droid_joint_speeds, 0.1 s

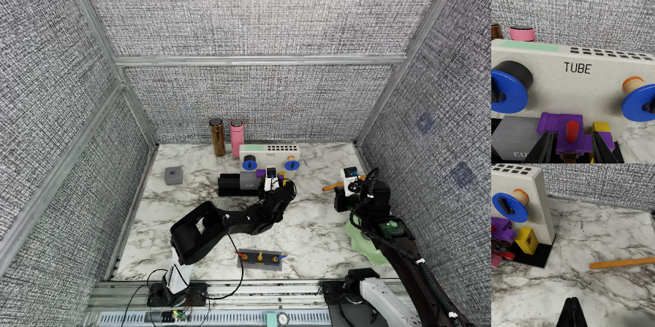R joints 4 48 41 -26 -6 -4, 295 -270 218, 83 15 -53, 18 -98 2, 0. L joints -57 113 65 33 -55 -18, 384 -37 180, 99 -2 -14, -1 -100 9, 39. Camera -118 64 887, 63 0 -78, -1 -100 -1

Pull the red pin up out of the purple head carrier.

[-0.16, -0.05, 0.02, -0.12, -0.14, -0.12, 1.00, 0.03, 0.07, 0.06, 0.04, 0.02, 0.01, 0.57]
